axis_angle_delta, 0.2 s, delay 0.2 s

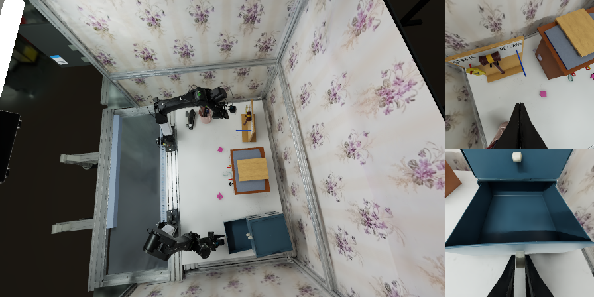R 323 -406 44, 85 2 -52, 3 -100 3, 13. L 425 303 288, 56 -25 -79, -40 -92 1, 0. Camera 352 -168 1279, 3 27 -96, 99 -11 0

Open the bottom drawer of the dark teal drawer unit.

right position: -0.2 0.8 -0.4; rotation: 0.50 0.40 0.77 2.2; gripper: 1.0
left position: 0.0 0.0 0.0; rotation: -0.83 0.17 -0.54 0.1
